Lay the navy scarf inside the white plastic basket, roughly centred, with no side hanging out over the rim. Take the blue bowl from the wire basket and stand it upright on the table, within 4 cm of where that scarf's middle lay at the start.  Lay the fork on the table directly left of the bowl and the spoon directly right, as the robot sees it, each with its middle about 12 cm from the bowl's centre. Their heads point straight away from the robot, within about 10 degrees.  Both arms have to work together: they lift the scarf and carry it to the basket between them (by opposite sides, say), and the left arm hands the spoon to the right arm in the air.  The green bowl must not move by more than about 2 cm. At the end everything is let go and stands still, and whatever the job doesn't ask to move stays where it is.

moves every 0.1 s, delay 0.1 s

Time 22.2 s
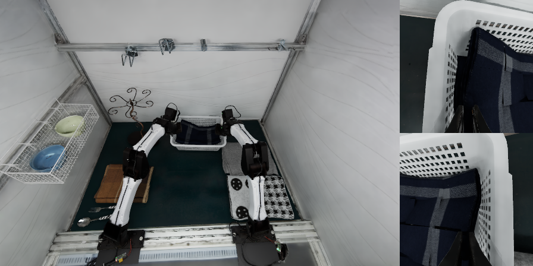C549 R532704428477582552596526502009 L467704429520582554597476501009

R492508499 L514512497
R492509499 L514512497498502498493
R492508499 L514512497498502498493
R493508499 L514512497498502498493
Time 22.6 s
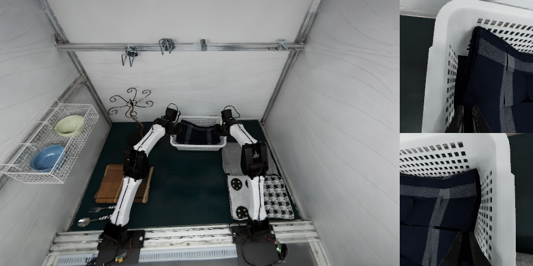C549 R532705429478582553597524503009 L467705429519582554597477501009

R493508499 L514512497498502498493
R493507499 L514512497498502497493
R493508499 L514512497498502497493
R496505499499500502514 L510508498499502498514
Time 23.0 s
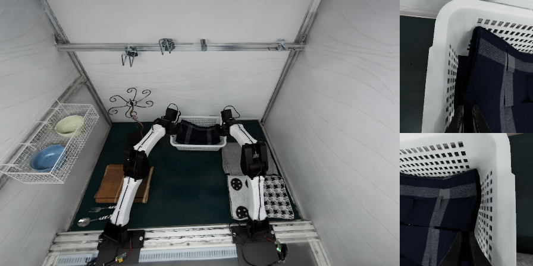C549 R532705429478582553597524503009 L467705429518582555597478501009

R498503499 L505504499499501498500
R499503499499500501514 L505504499499501498514
R504505497 L499506499
R505505497 L496504497
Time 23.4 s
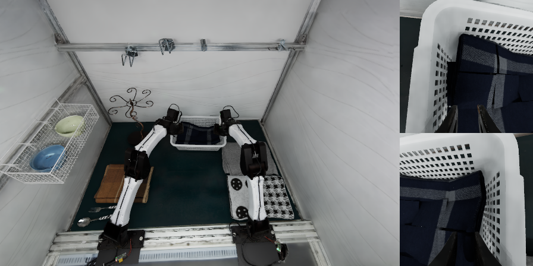C549 R530704429477581554597526503023 L470705429521581555597475499023

R505505497 L494502497
R505505497 L493502496497499501500
R505505497 L493502496497499501500
R504499494 L493495494497499501500
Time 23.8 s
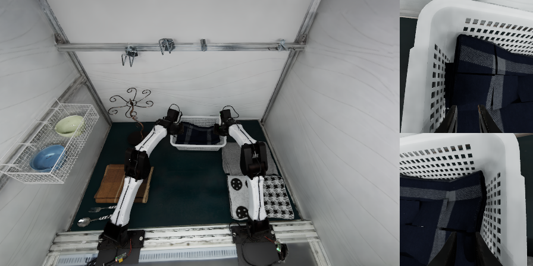C549 R530704429477581554597526503024 L470705430522580556597475499024

R503493492 L493489491497499501500
R503480487 L493475486
R504467483 L492461482
R505453472 L489445474498497500500
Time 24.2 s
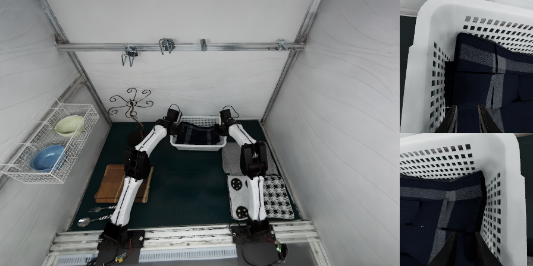C549 R530704429477581554597526503024 L470705429522581554597475499024

R506440463499500498500 L488429469500495499500
R507435446504498495512 L484416459504490497500
R508440433507497493512 L481413450506485496500
R508453422508496490516 L478419442506481495500
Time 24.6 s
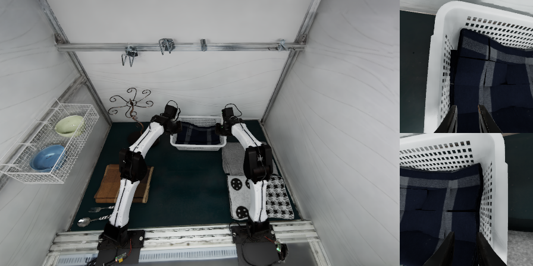C549 R532695418478583551597524503033 L468692419520583552597474504024

R506458427510495489510 L477421446508478494500
R507461432512495488514 L475427448508476494500
R509462436513496488509 L473431447507475494500
R510465444512497489512 L469435444506474494500
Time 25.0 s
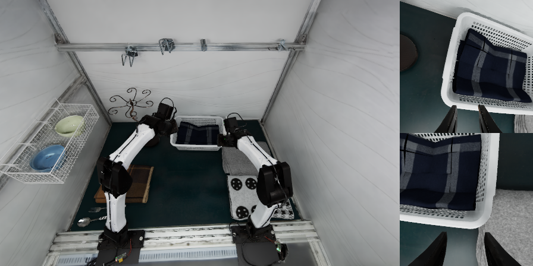C549 R534687393483582554599514509051 L464671401515579559593468519024

R510468449511497490507 L466438441505474495500
R509474460509498492507 L461440440505474495500
R509480465506499493500 L457442440505473495500
R509484473504500494500 L450445440505473495500
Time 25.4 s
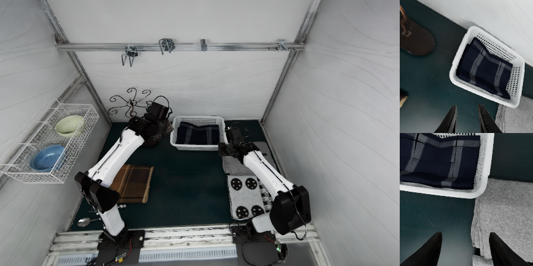C549 R536680378486577562599506514063 L459652385507575566584460536024

R509487477503500495500 L446445441506472494500
R508490482502500496500 L440443444509472494500
R507491486501500496500 L436443445511472493500
R506492490501500497500 L430447447513472493500
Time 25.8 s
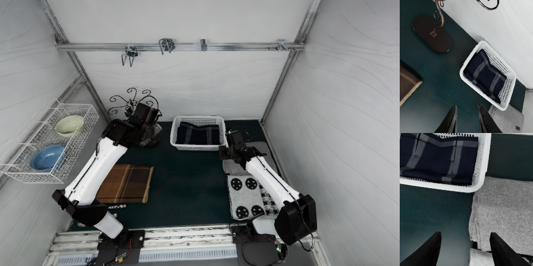C549 R537679374488576564599503515063 L448637369496570571570451552024

R506492491 L426450450513473493500
R505492491 L422454454514473494500
R505492491 L419456458514473494500
R505492492 L416462463513474495500
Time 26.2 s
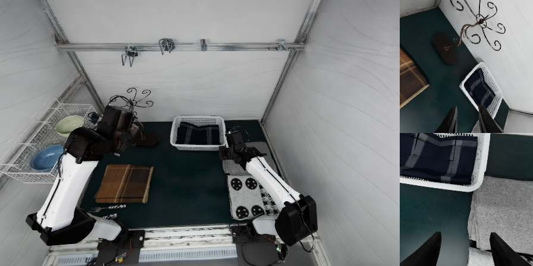C549 R537678373489576564599502515063 L430622356484561578552438559024

R503495494 L416465467511475495500
R502499497 L416473474508477495500
L421479481505481496500
L426489491501486497500
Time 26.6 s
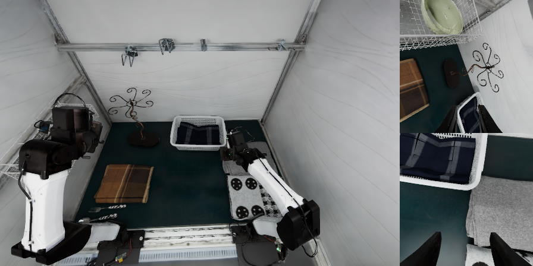C549 R538677372490576565599500515063 L401612348463554576527428564024

L433493500499491497500
L438500509497494496500
L442505512496497496500
L456516507493500495500
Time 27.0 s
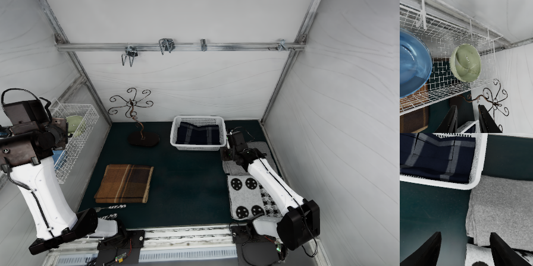C549 R538677371490576564599500515063 L374612347451558565508429570024

L467523501491502495500
L482524496491504495500
L488523493492504496500
L494519493493504497500
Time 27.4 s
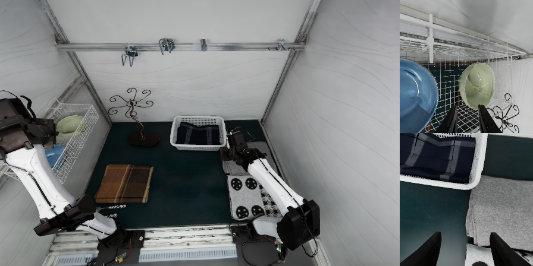C549 R538677371490576564599500515063 L361620349454567559501434575024

L496514494495503498500
L499505494497503500500
L500501494
L501499494
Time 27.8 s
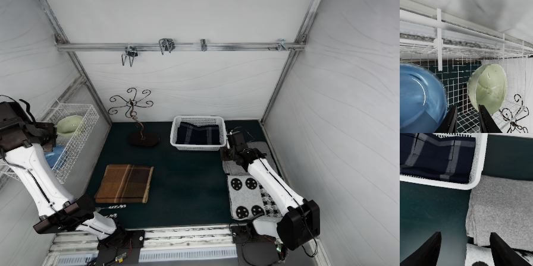C549 R538677371490576564599500515063 L359625348458571557500438578024

L501499494
L501498493
L500498493
L501498494
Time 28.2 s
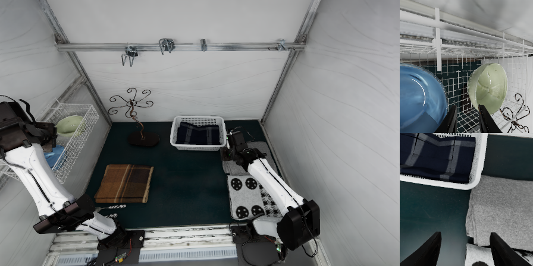C549 R538677371490576564599500515063 L359625348458571556501438579024

L501497495
L502497497
L501496497
L501496498
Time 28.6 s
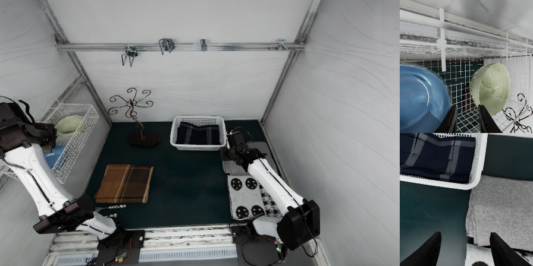C549 R538677371490576564599500515063 L359626348458572556501439580024

L501496498
L501496498
L501496498
L500497499
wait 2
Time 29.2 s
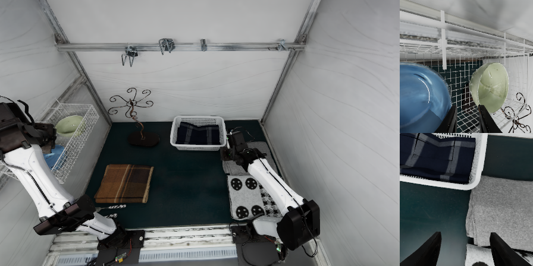C549 R538677372490576565599500515063 L359625347458571556502439579024

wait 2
L499505501498499499500
L498509501495499499500
L498516501491499498500
L496523501487499497500
L495529502485500496500
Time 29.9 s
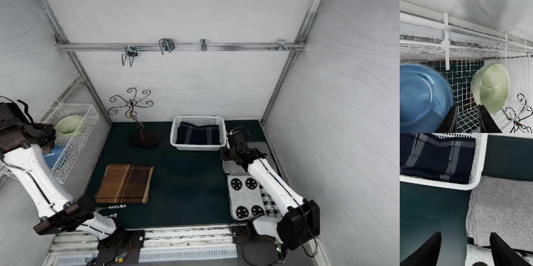C549 R538677372490576565599500515063 L359625346457572554501441580024

L497531503484500496500
L499529501486501496500
L500525501488501496500
L500523500490500496500
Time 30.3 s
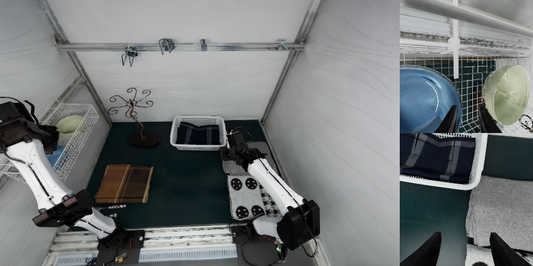C549 R538677372490576565599500515063 L358632346460580546499450586024

L500524501490500495500
L500523502491500496500
L500523502492500496500
L500520502493500497500
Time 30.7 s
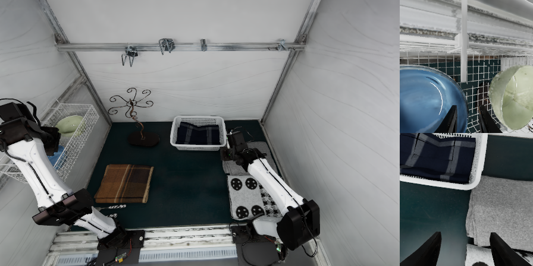C549 R538677372490576565599500515063 L358635346462583542497454589024

L500515502495500498500
L500510502497500499476
L500509503497501499476
L501508503497500498486
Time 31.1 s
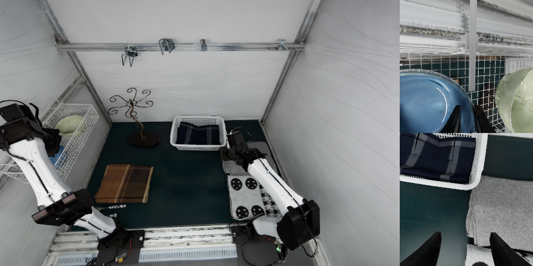C549 R538677372490576565599500515063 L357636345461583539497456590014

L504515506496501495488
L503517507496501494489
L503517507496501494489
L503512503498501496490
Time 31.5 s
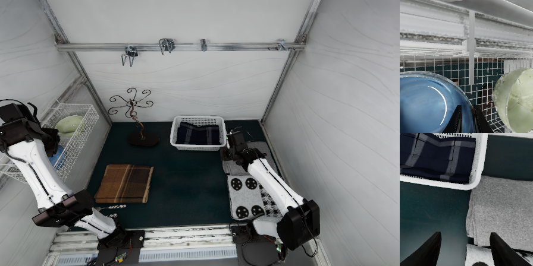C549 R538677372490576565599500515063 L357635344459582540498455590012

L502507499499501497490
L501499493502501499490
L501492488504501501490
L501483485507501503490
L501477486508502505491
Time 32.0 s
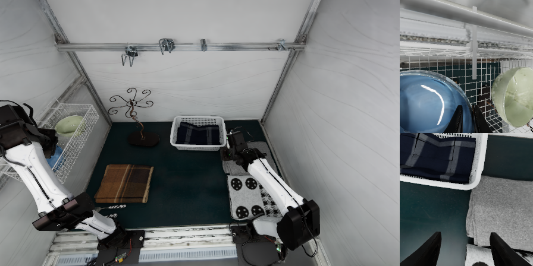C549 R538677372490576565599500515063 L357631341457579543499452588009

L503468493510502507493
L506459501512503509500
L508449503516502513500
L508443502518501515500
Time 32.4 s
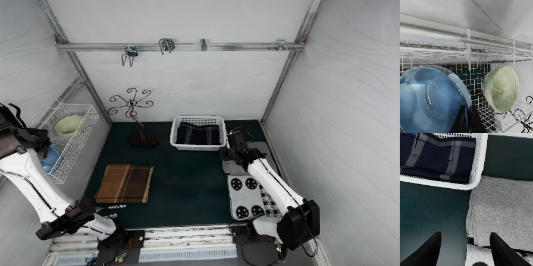C549 R538677372490576565599500515063 L359621338452571551503443582003

L507448503518501515500
L504447502518499515498
L501456502516498513498
L500461502514498512498
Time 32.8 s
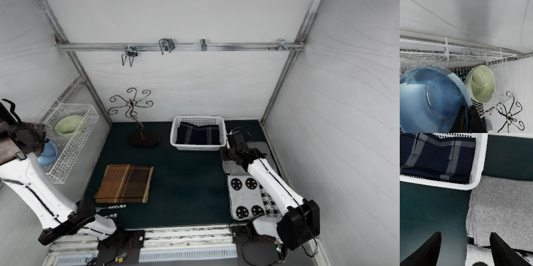C549 R538677372490576565599500515063 L362611338447560560511435575003

L498470502511498509498
L497476501509498508498
L496479502508498506498
L497480502507498506498
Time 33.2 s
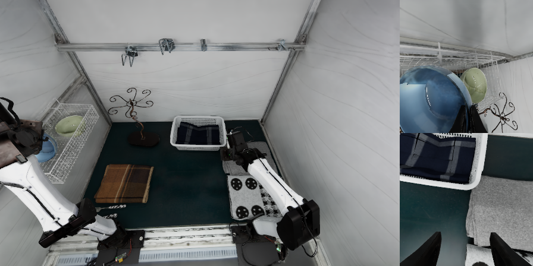C549 R538677372490576565599500515063 L362607338444555562513432572003

L497481501507498506498
L497481502507499506498
L497484502506499505498
L498487501505499504498
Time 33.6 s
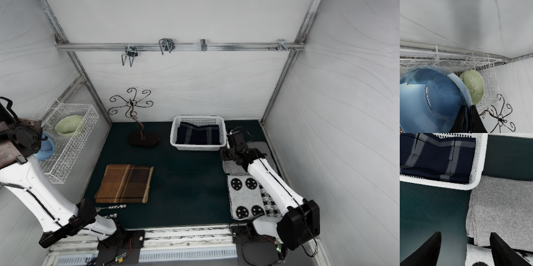C549 R538677372490576565599500515063 L362605339442552563514431570003

L499491500503499503498
L500495499
L500498499
hold
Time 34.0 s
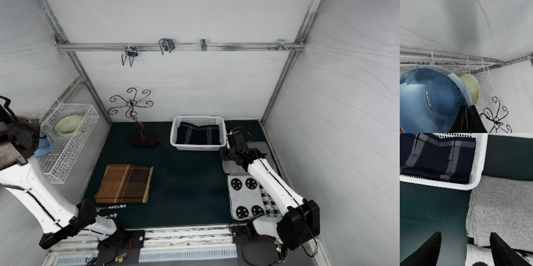C549 R538677372490576565599500515063 L361602339440548564516429568003

L500502501
L500503501
L500503501
L500503501
L500503501
L500502501
L500502501
L500502500
L499502500
L499502500
L499502500
L500502500
L500502500
L503497501501502500498
L507491501503503502498
L528489504504510502498
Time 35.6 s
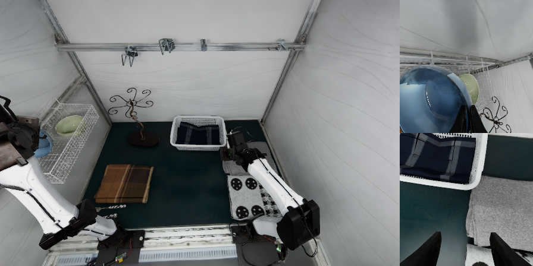C549 R538677372490576565599500515063 L362602339440547564517429568003

L549488507504517502498
L569487505505523502498
L578488498505526502498
L579494492503527501498
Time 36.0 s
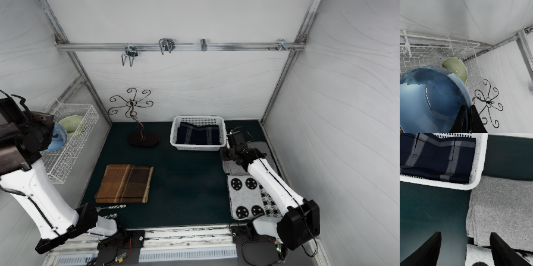C549 R538677372490576565599500515063 L377599344454544577531427561003

L577499489501527501498
L568518496494525504498
L561535505489523506498
L550550514484519510498
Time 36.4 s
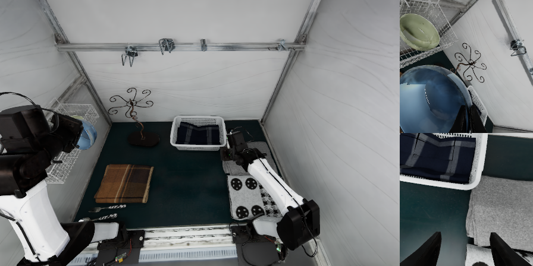C549 R538677372490576565599500515063 L406600343483544588552428546003

L544552521485517512498
L541551523487516513498
L542549521488517514498
L544547517490518515498
